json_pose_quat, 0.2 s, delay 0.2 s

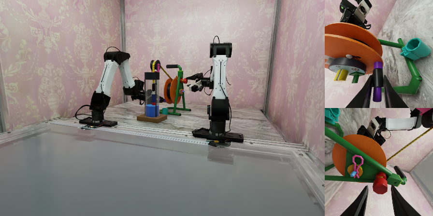R 403 -86 212, 15 99 -1, -34 6 94, 47. L 388 94 88, 22 -96 -17, -49 5 -87, 23. Camera -796 -343 273, 92 33 -19, 34 -94 0
{"right": {"position": [0.403, -0.086, 0.212], "rotation": [0.178, -0.071, 0.708, 0.680], "gripper": 0.047}, "left": {"position": [0.388, 0.094, 0.088], "rotation": [0.084, 0.266, -0.718, 0.637], "gripper": 0.023}}

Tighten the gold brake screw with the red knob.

{"right": {"position": [0.414, -0.071, 0.213], "rotation": [0.191, -0.069, 0.707, 0.677], "gripper": 0.046}, "left": {"gripper": 0.019}}
